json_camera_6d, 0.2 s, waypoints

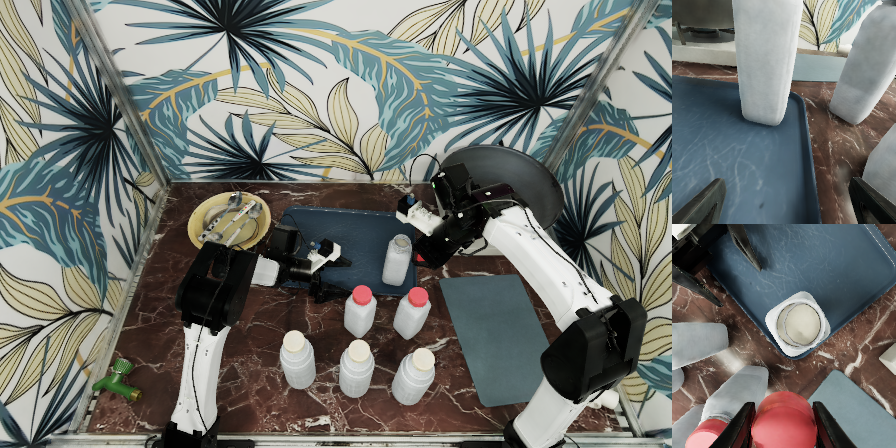R 185 66 825, -28 41 87, 69 -54 48, 41. L 25 135 967, 97 19 14, -4 71 -70, 89. Camera 884, 1 -61 -79
{"right": {"position": [0.185, 0.066, 0.825], "rotation": [-0.667, -0.733, 0.135, 0.692, -0.542, 0.477], "gripper": 0.041}, "left": {"position": [0.025, 0.135, 0.967], "rotation": [0.236, -0.678, -0.696, -0.036, 0.709, -0.704], "gripper": 0.089}}

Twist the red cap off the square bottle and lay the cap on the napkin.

{"right": {"position": [0.207, 0.075, 0.832], "rotation": [-0.577, -0.793, 0.195, 0.786, -0.475, 0.395], "gripper": 0.000}, "left": {"position": [-0.011, 0.118, 0.908], "rotation": [0.127, -0.594, -0.794, -0.088, 0.791, -0.606], "gripper": 0.090}}
